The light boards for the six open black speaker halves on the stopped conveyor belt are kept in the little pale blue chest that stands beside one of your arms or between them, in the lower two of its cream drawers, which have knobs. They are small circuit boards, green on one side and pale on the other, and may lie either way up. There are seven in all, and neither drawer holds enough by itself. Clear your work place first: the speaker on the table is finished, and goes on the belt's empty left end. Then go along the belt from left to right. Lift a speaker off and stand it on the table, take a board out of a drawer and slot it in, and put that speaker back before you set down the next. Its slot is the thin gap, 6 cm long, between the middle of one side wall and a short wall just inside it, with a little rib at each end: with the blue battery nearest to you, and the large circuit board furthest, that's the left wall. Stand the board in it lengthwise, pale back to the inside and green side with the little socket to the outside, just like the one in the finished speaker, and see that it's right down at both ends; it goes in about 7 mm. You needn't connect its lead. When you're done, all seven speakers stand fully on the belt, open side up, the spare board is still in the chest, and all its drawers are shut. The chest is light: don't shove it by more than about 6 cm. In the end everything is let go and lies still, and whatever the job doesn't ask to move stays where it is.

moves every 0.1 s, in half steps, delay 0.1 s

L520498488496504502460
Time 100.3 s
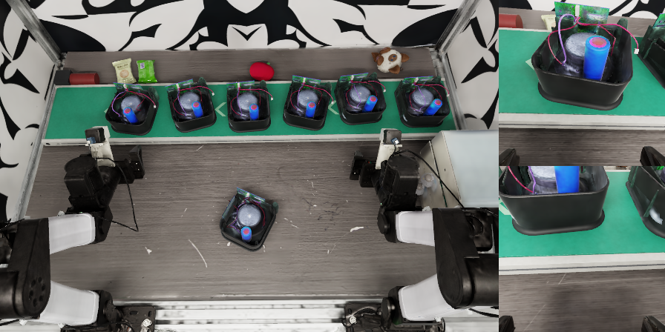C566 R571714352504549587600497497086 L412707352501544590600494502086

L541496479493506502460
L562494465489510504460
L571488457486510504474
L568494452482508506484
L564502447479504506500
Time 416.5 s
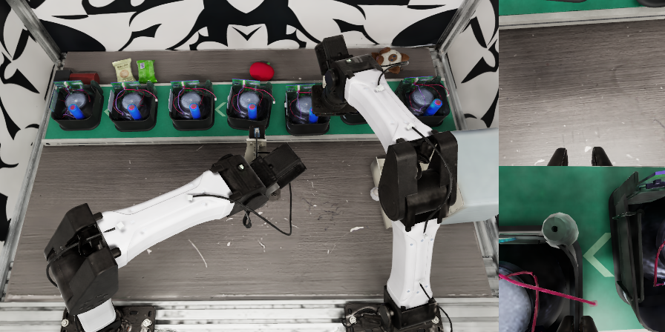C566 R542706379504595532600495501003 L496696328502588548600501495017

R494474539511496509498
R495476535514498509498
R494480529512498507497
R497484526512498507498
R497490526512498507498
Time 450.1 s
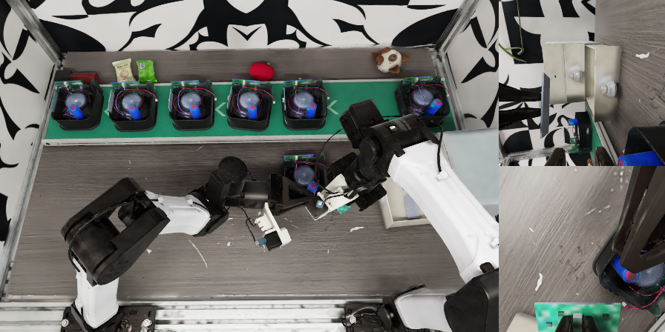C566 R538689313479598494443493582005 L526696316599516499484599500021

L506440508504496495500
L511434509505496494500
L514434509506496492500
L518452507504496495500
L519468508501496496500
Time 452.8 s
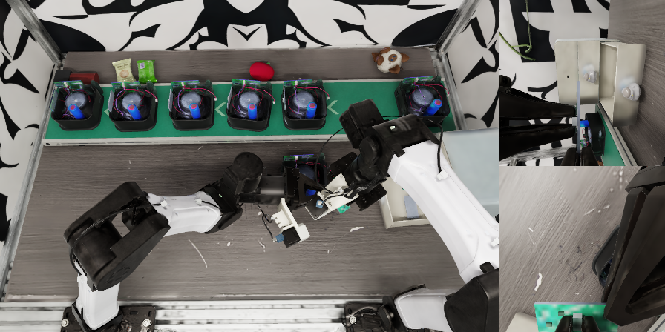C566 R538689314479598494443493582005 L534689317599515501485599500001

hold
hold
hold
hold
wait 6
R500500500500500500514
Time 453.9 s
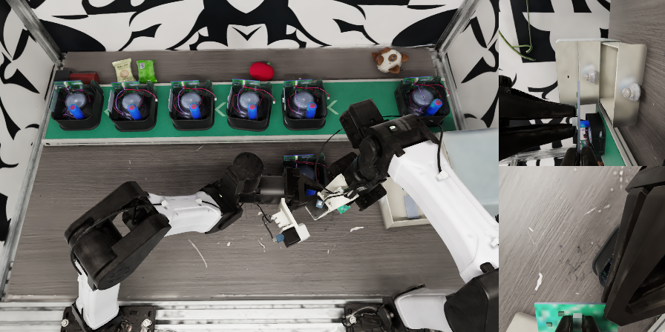C566 R538689314479598494443493582005 L534689317599514501486599501001

R500500500500500500512
R500500500500500500507
hold
L501500506
L501500506
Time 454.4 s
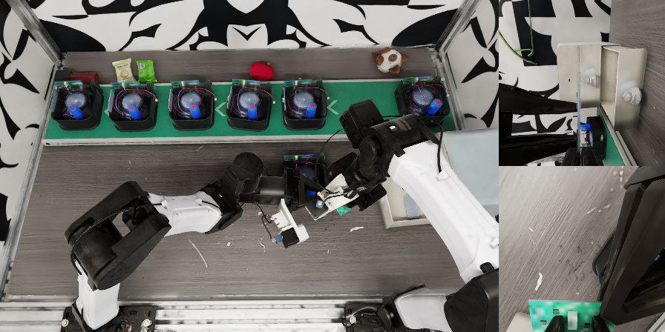C566 R538689314479598494443493582017 L534689316599514499486599501001

L499500504
L499500504
R503486500 L499500504
R507472501 L499500504
R510456503500504500500 L498502506494490501500
R514448501497510500500 L496502507488484498500
R518464500496522502500 L491504508478474495500
R518482500493534502500 L486506507468468495500
R517498498492544504500 L485502509462462492500
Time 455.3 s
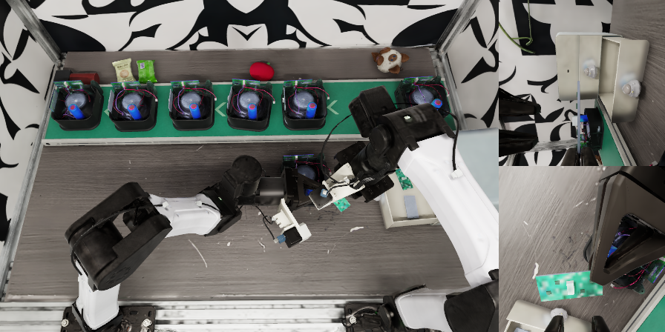C566 R540681316477597499449489585017 L533690317599514507487599496001

R513502503495550506500 L485492516462458490500
R512506507496554507500 L484482520463454485500
R511508512498556509500 L482474522463452482500
R510510516498558509500 L479470522463450482500
R509510518498558509500 L478470523463450482500
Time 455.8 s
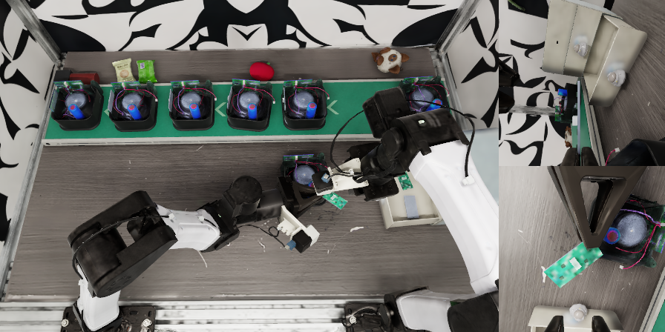C566 R544681318476597505477490597017 L532695318595516527492595471001

R509508518500558510500 L475472524463450482500
R509508520501558508500 L474478525460450483500
R509508520501558508500 L473486524459450484500
R511508522501558508500 L472492521457450486500
R512510523502560507500 L471496520459450487500
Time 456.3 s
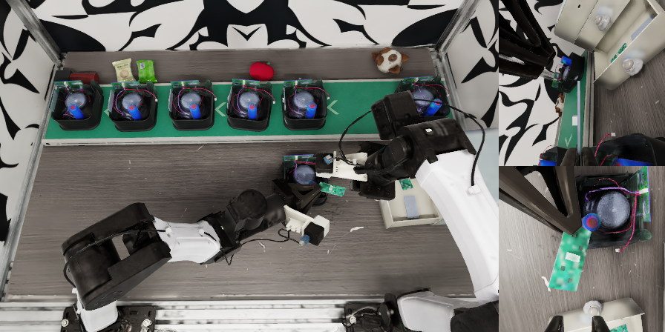C566 R546683320474596513512490599017 L530693321586517549510587452001

R517508524503560505500 L469498519459450487500
R518508525502560504500 L469496522459450487500
R518508528503560505500 L471490523459450487500
R520510526503560503500 L474484523460450485500
R520510526503560503500 L474480523461450484500
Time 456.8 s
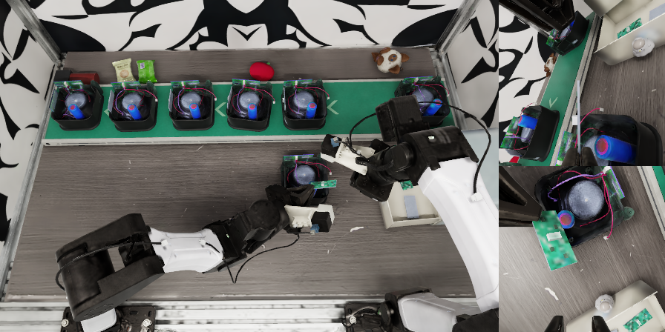C566 R548684323476595521545492589017 L527696323570528565528573438000

R521506528505560504500 L474486520461450484500
R521506528505560504500 L470492517460450485500
R521508528505562504500 L470494514462450487500
R523506529506562502500 L469492513460450488500
R523506529506562502500 L469490513460450488500
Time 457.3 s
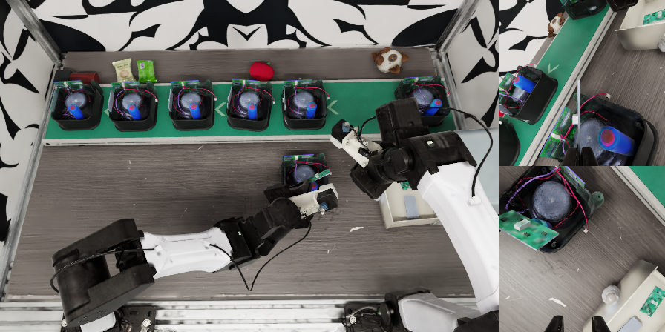C566 R551685326482594528573494568017 L525696325553540575551556434001

R523506529507562504500 L467492512460450488500
R523506529507562504500 L465498508460450488500
R521508528506560502500 L462506505461450491500
R520506529506560502500 L462514502458450494500
R518508528506560502500 L462524502458450497500
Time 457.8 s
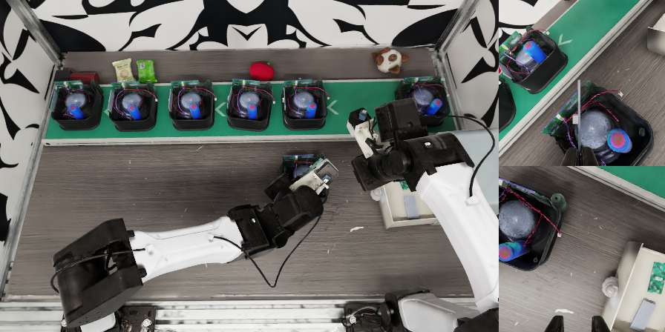C566 R554686329491594533593496537017 L523692328537553577573535441001

R517510530506560502500 L459534503457452499500
R519512531503560503500 L454538499458452501500
R520514532503560503500 L454536499456452503500
R520510532504560501500 L453530503456450500500
R517502532507552501500 L452530502454450499500
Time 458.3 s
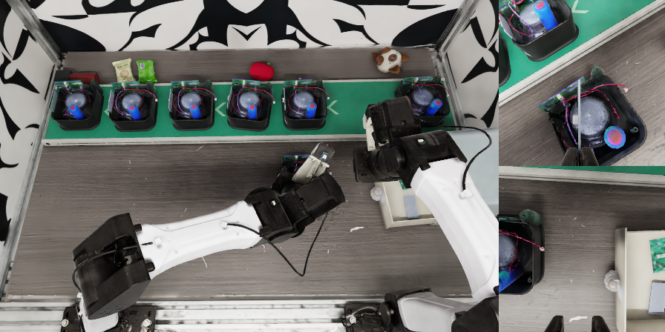C566 R557689331500594534600499503017 L522693329521568570588518456001

R515496533510544500500 L450532498453452500500
R510494529510530498500 L451532493453454500500
R508494525511518496500 L451532491452454502500
R505494522509510495500 L452532489452454502500
R505494522508506494500 L452530489453454503500
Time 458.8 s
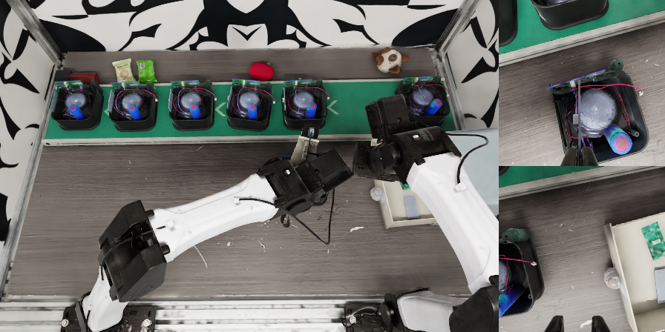C566 R558689332505594534599501483017 L519695332509582556598503478001

R505494519507504495500 L453536485461462504500
R505494519507502495500 L456540482468470507500
R503494518507502495500 L460540480474478510500
R501496514 L471532484481484508500
R501498508 L475526490486490507500
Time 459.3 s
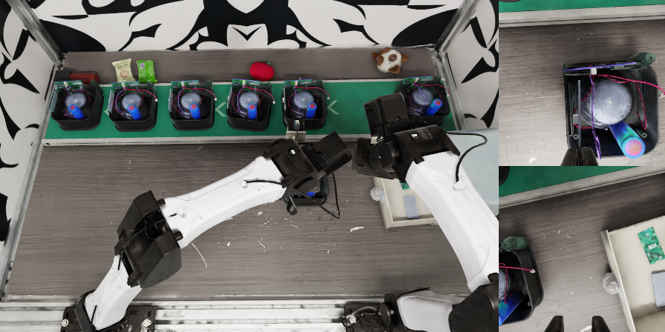C566 R559689334507593536598500481017 L516699332502591541600499497001

L475524493489492507500
L475526495492494506500
L475528495494494508500
L475526495494494511500
L477518497495496509500
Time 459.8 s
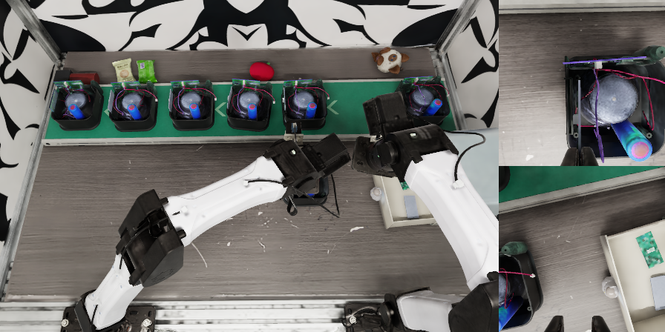C566 R559689335508593537598499481017 L515702331502592539600498499001

L478516498495496509500
L478514498495496509500
L478516498495496509500
L478516498495496509500
L478514498495496509500
L481512498496496507500
L487506497
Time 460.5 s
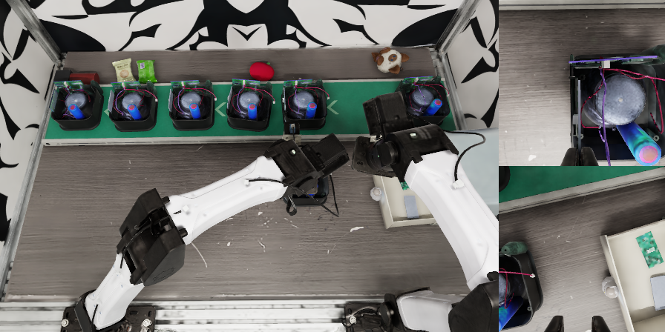C566 R559689335508593537598499481017 L514703331500593537600500500001

L491502498
L496502499
hold
hold
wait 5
L500502500
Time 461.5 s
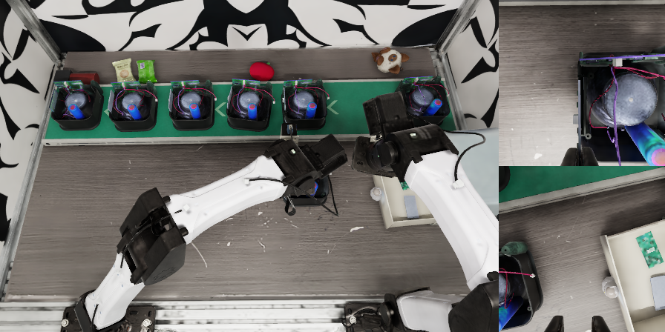C566 R559689335508593537598499481017 L512704331497593537600502501001

L500504500
L500506503500500497500
L503504505
L503504505501500493500
L504502508502500491500
L505498507502500491500
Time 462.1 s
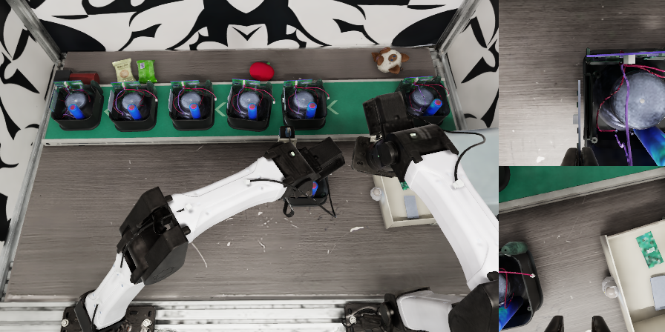C566 R559689335508593537598499481017 L511707330495593536600504502001

L509490508502502488500
L512482507502502488500
L512478505503502490500
L513474503502502488500
L512474502500502490500
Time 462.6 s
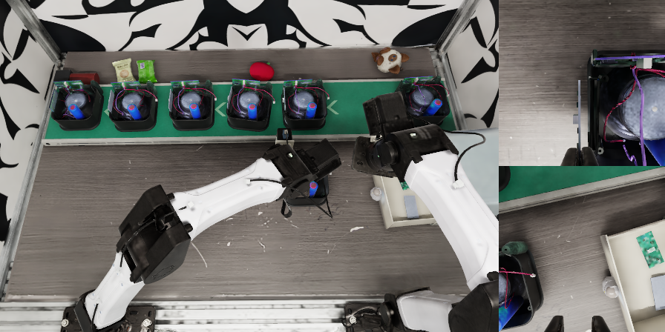C566 R559689335508593537598499481017 L510710331495593536600504503001

L512474502502502491500
L513474500502502491500
L510474500502502491500
L510476500502502491500
L509476502501502493500
L504484501
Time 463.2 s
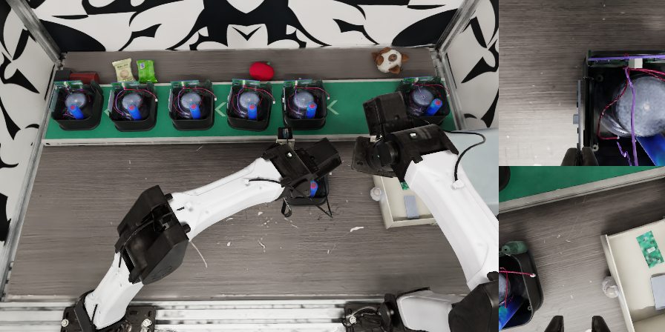C566 R559689335508593537598499481017 L511708331498593536600501502001

L502494501
hold
hold
hold
hold
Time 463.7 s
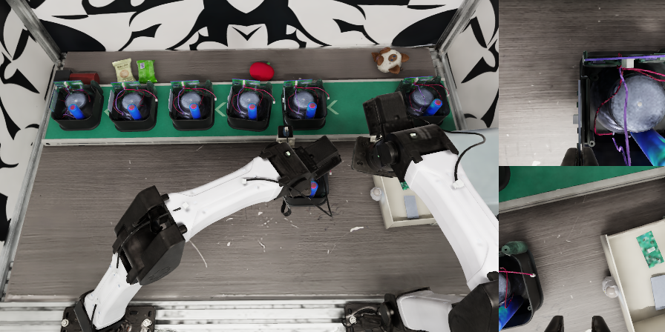C566 R559689335508593537598499481017 L512707331499593536600500502001

hold
hold
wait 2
L501502498
L503502500
L507502501
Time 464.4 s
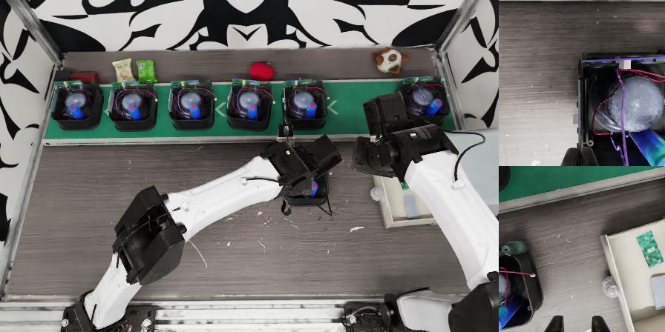C566 R559689335508593537598499481017 L512706331500593536600500502001

L508506499
L508510499
L508518496
L505526494
L504532493498500506500
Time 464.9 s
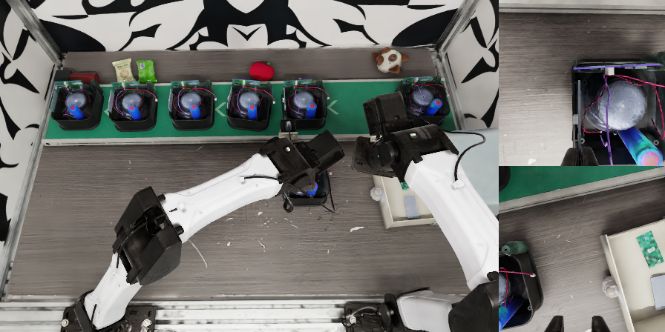C566 R559689335508593537598499481017 L514702333502593538600497502001

L502538491496500507500
L502538491496500507500
L501540493496500507500
L501542493496500507500
L498540496496500507500
L494532498
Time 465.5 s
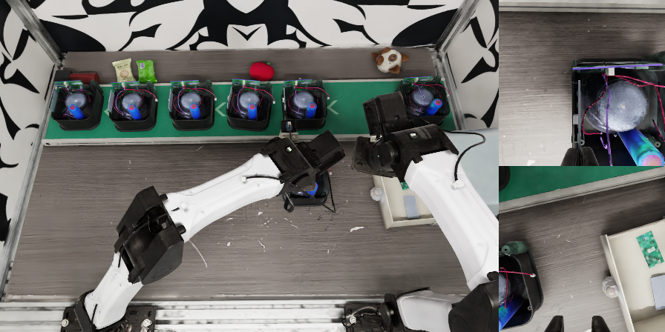C566 R559689335508593537598499481017 L514704333501593537600498502001

L496522499
L497520497
L498516496
L498516496
L498518496
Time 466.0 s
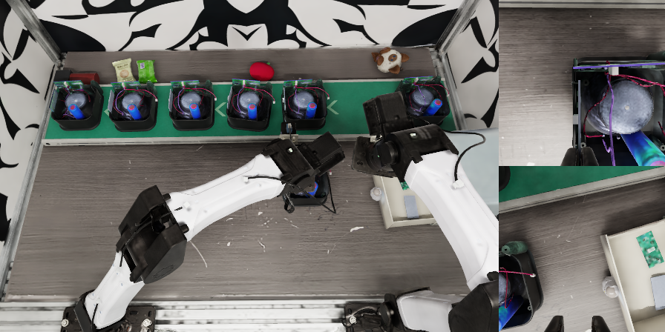C566 R559689335508593537598499481017 L513706332501593536600499502001

L498514499
L498510499
L500508500
L497508500
L497508500
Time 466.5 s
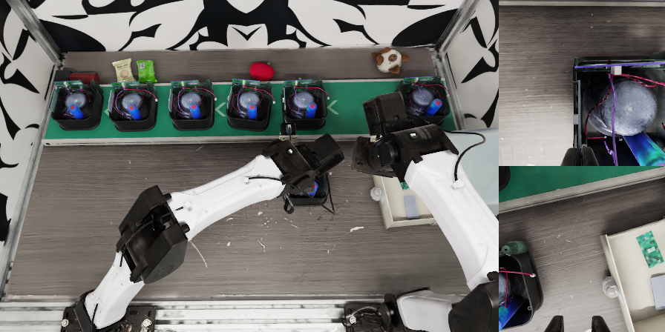C566 R559689335508593537598499481017 L513706332500593537600499502001

L497508500
L498508499
L498508499
L500508497
L500506497
L501506496
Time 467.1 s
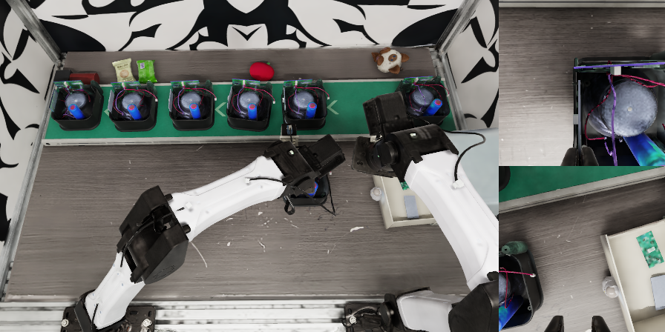C566 R559689335508593537598499481017 L513707332500593537600500502001

L501506496
L501506496
L500506497
L500506497
L501506496
L501500496
L498496499
L497488500
L499480502
L500476503
L500472503
L499474502
L497474500
L494476498
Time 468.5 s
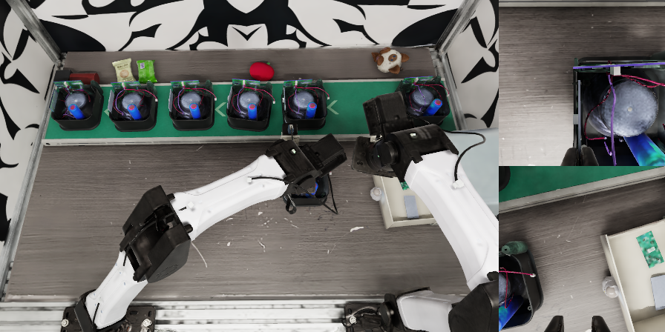C566 R559689335508593537598499481017 L514706332498593537600501502001

L491480495
L487482494
L485482493
L487482494
L487482494
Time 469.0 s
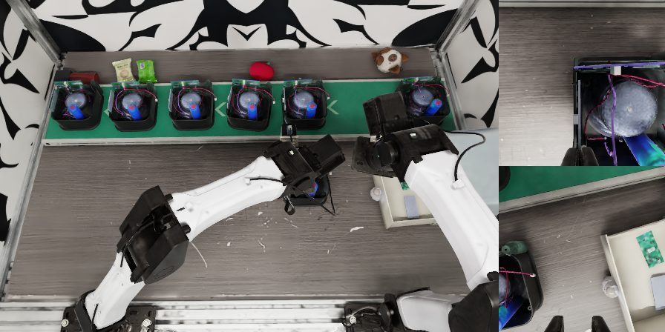C566 R559689335508593537598499481017 L513707332500593538600500502001

L488482493
L488482493
L487482494
L487480494
L488480493
L488482493
L487480494
L487478494
L488476493
L487474494
L487472494
L487472494
L488472493
L487472494
L487472494
L487472494
L488472495
L493474499
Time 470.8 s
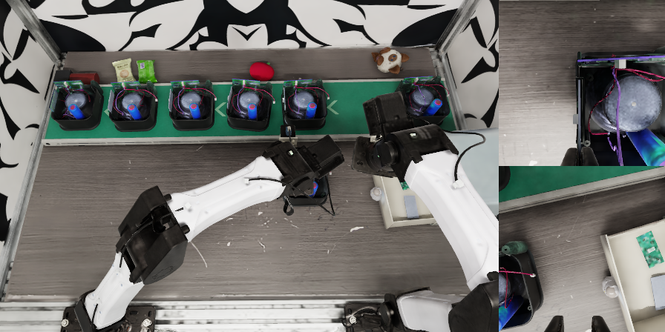C566 R559689335508593537598499481017 L512707331498594535600501501001

L502470510505498494500
L509472515508498494500
L511478515508498494500
L513484513508500494500
L510488510507500495500
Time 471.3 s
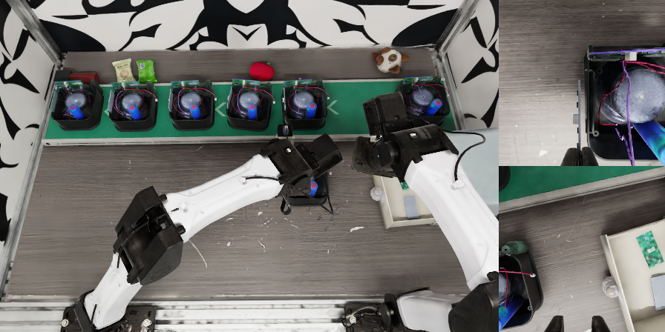C566 R559689335508593537598499481017 L511705330498594533600502502001

L506492508
L505496507
L503500505
L502500504
hold
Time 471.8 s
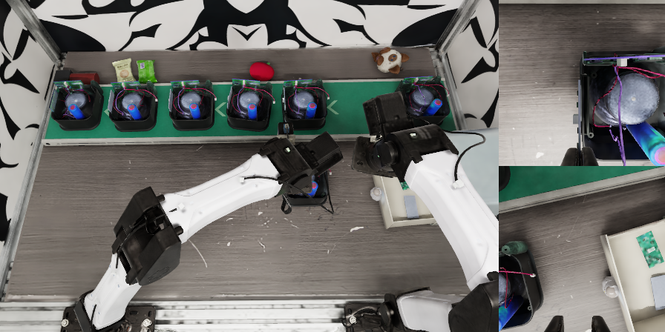C566 R559689335508593537598499481017 L512703331499594535600500502001

hold
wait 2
L500506500
L501508498
L501512498
L501516498
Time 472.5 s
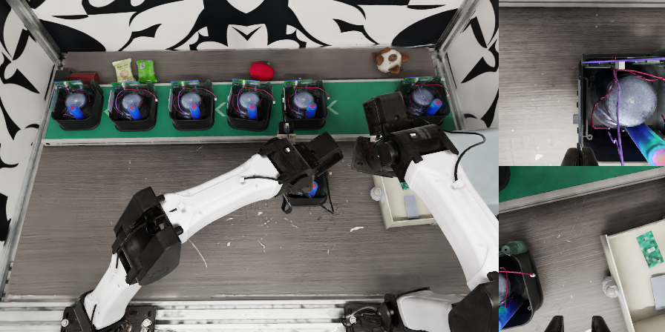C566 R559689335508593537598499481017 L512703331500593536600500502001

L501520498
L500526497
L498528496
L497532495496500505500
L495530493495500506500
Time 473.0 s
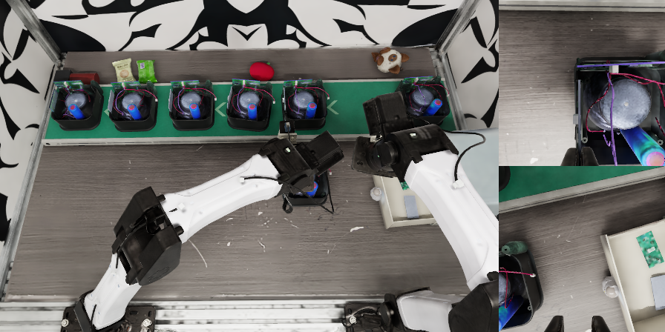C566 R559689335508593537598499481017 L513703332501593537600498502001

L495528493495500506500
L494528492495500506500
L494528492495500506500
L495528493495500506500
L495526493495500506500
L495524493496500505500
L495524493496500505500
L497520495
L501512498
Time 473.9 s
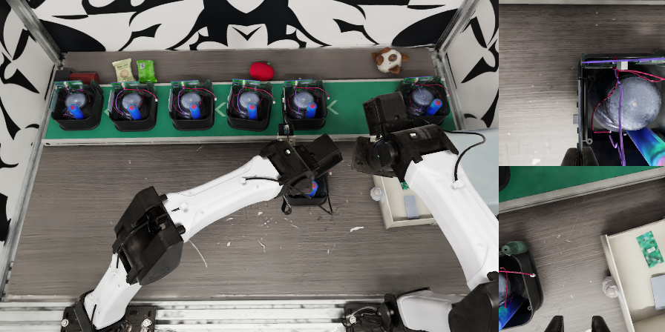C566 R559689335508593537598499481017 L512706331499593536600500502001

hold
hold
hold
hold
hold
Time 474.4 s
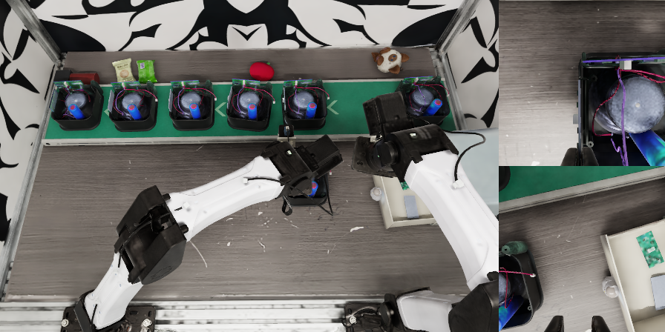C566 R559689335508593537598499481017 L512707331499593536600501502001

hold
L503498500
L506498499
L508498499
L510498500
L512496502
L509496502
L507496501
L506496499
L506496499
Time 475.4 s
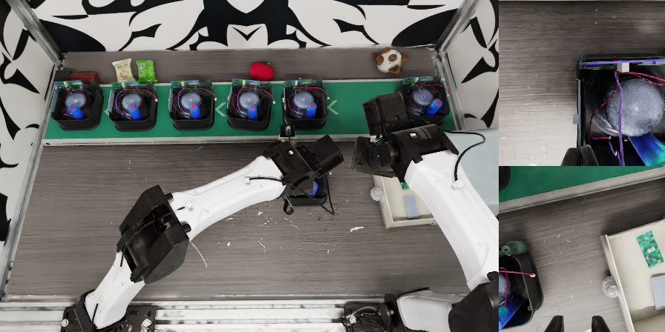C566 R559689335508593537598499481017 L513708332499593536600501502001

L507494501
L507496501
L504498501
L500502500
hold
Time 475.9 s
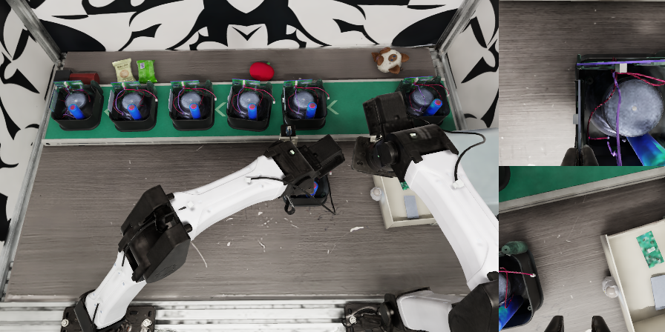C566 R559689335508593537598499481017 L513708332499593536600501502001

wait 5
L499504502
L497504503
L499502502503502500500
L500500500
L500500500507502498500
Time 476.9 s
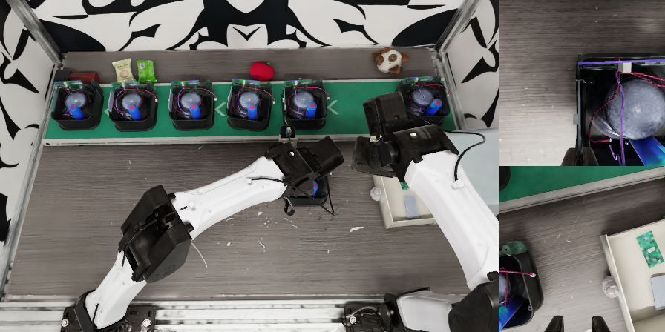C566 R559689335508593537598499481017 L513709332498593536600501502001

L500500500507502498500
L501502498508502496500
L503502497508500499500
L501502496510500498500
L501504496511500499500
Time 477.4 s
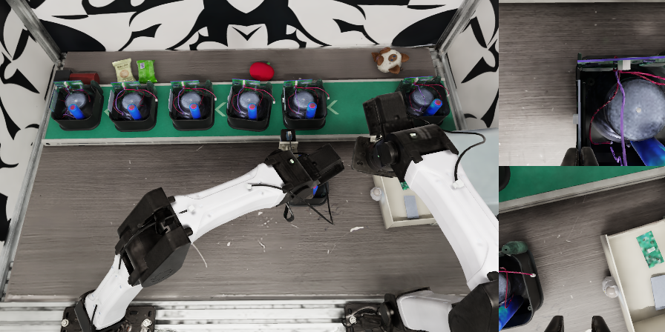C566 R559689335508593537598499481017 L513710332498591541600501502001

L500504497513500497500
L501504496510500498500
L500504497510500498500
L501504496507500498500
L499502494505500497500
